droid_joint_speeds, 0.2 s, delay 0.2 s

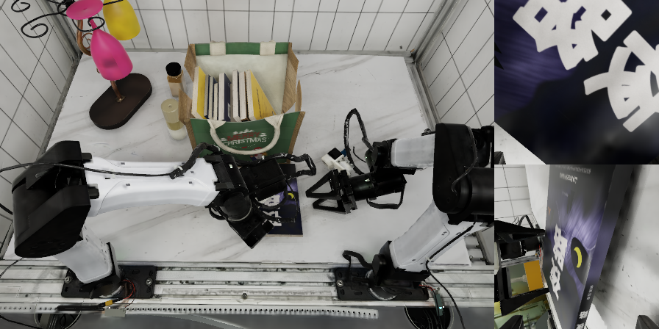R joints -4 98 37 -50 -66 -22, 184 -163 52, -10 92 -38, 1 -39 -92, 74. L joints -67 97 64 -49 1 -21, 124 4 47, 4 -13 -99, -73 -68 6, 92. Camera -118 0 752, 49 0 -87, 1 -100 0

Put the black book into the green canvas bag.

[0.00, 0.00, 0.00, 0.00, 0.00, 0.00, 0.20, 0.04, 0.00, 0.07, -0.04, 0.04, 0.02, 0.01]
